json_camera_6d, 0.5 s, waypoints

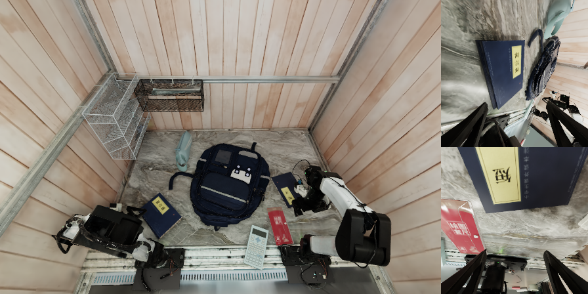R 389 298 821, 3 75 66, 98 -15 12, 89. L -344 309 767, 55 -1 84, 46 -84 -30, 93. Camera 888, 0 -63 -78
{"right": {"position": [0.389, 0.298, 0.821], "rotation": [-0.189, -0.646, 0.739, 0.982, -0.145, 0.124], "gripper": 0.089}, "left": {"position": [-0.344, 0.309, 0.767], "rotation": [-0.701, -0.549, 0.455, 0.457, -0.836, -0.304], "gripper": 0.093}}

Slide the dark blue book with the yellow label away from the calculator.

{"right": {"position": [0.390, 0.293, 0.834], "rotation": [-0.263, -0.679, 0.685, 0.965, -0.201, 0.170], "gripper": 0.090}, "left": {"position": [-0.344, 0.309, 0.767], "rotation": [-0.700, -0.550, 0.456, 0.457, -0.835, -0.305], "gripper": 0.093}}
